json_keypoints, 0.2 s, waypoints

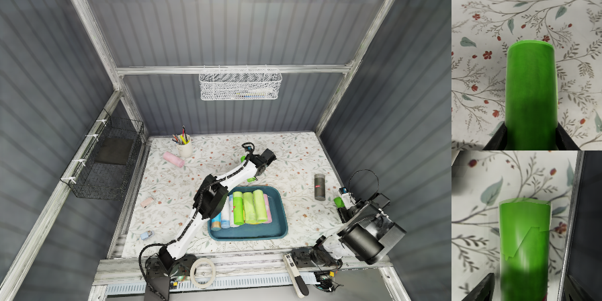R 179 -519 32, 40 -25 -88, 11 -94 31, 70. L 425 -63 76, 57 9 -82, 14 -99 -1, 36. Camera -124 90 908, 63 -4 -77, -6 -100 0
{"right": {"points": [131.5, -489.0, 138.5, 174.0, -476.4, 18.3, 183.9, -561.1, 46.5]}, "left": {"points": [355.8, -73.9, 174.2, 428.5, -91.2, 76.3, 420.6, -35.7, 76.6]}}

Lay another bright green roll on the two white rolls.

{"right": {"points": [130.4, -487.0, 133.9, 173.0, -471.9, 13.9, 183.1, -557.4, 40.6]}, "left": {"points": [332.4, -63.5, 223.2, 402.7, -64.4, 125.5, 400.2, -44.5, 125.6]}}
